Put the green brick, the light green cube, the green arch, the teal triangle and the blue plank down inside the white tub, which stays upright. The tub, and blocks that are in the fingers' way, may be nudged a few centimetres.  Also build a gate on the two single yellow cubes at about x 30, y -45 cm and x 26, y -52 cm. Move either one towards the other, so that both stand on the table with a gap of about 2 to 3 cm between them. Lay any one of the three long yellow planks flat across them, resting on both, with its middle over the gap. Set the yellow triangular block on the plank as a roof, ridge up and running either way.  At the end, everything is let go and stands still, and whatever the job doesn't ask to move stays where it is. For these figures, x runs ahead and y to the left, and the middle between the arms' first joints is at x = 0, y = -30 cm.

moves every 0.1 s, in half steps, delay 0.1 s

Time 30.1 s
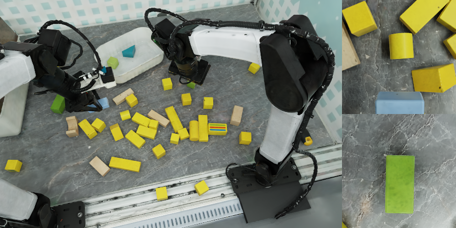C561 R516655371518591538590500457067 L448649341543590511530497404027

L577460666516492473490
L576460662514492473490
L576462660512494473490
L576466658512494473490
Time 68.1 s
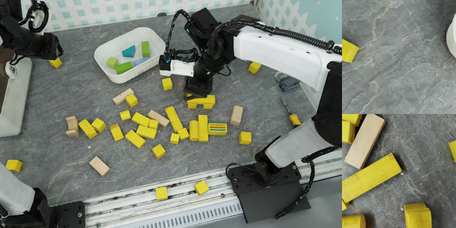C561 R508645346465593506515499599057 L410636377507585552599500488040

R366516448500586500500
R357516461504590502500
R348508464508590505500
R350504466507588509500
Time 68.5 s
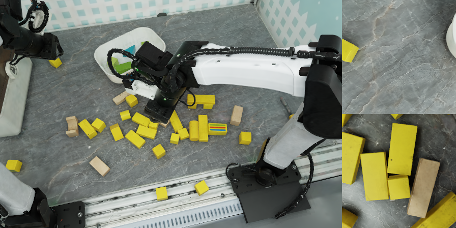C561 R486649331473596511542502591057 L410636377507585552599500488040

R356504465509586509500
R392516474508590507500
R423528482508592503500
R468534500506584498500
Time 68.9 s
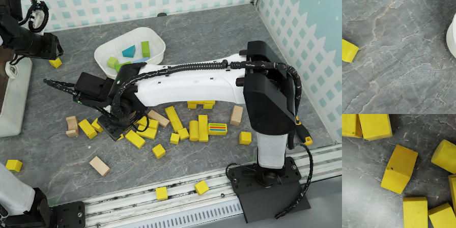C561 R461651322476595520570503571057 L410636377507585552599500488040

R493532513508572499500
R509516519510552499500
R509504519510532501500
R503496514510518501500
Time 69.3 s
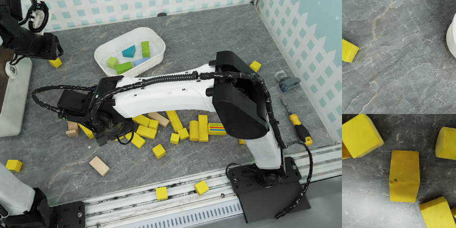C561 R459656321484595525588502547057 L410636377507585552599500488040

R499498512510512501500
R499498512510508501500
R497498512510506501500
R497500510510504501500
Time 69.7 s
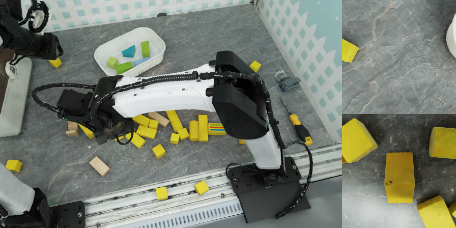C561 R459656322485595527591502542057 L410636377507585552599500488040

R498502506506502500500
hold
hold
hold
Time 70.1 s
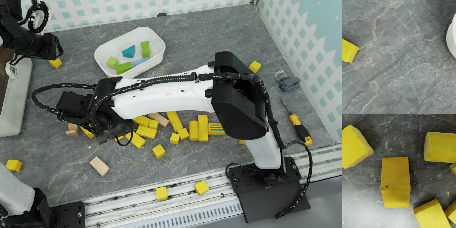C561 R459656322486594530591500541057 L410636377507585552599500488040

hold
hold
R493514510500496500500
R486528521
R484546529500494498500
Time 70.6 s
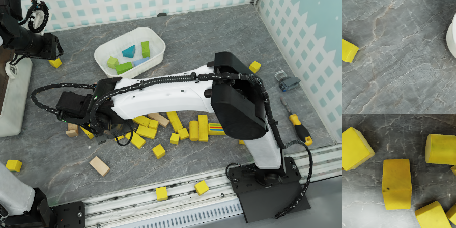C561 R458657323485594531591501542057 L410636377507585552599500488040

R484556531500492498500
R486550531500492500500
R490542523498494502500
R495540516
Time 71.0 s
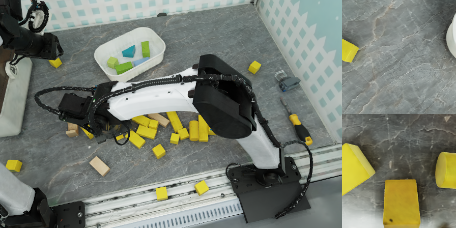C561 R456664327486594531590499543057 L410636377507585552599500488040

R497542512
R499544512
R501544512
R503532508
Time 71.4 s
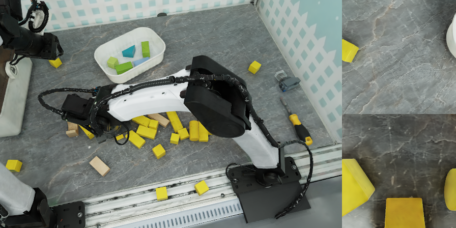C561 R454669329484594532590500544057 L410636377507585552599500488040

R504522504
R506514500
R506510498
R508512499
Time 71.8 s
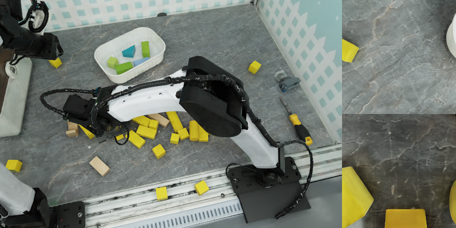C561 R453671330484593532590500544057 L410636377507585552599500488040

R510512499496498498500
R510512499
R508508501
hold
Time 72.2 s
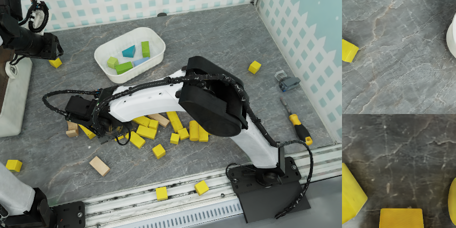C561 R455673329485594530589500545057 L410636377507585552599500488040

R498496500
hold
hold
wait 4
R500498500500500500460
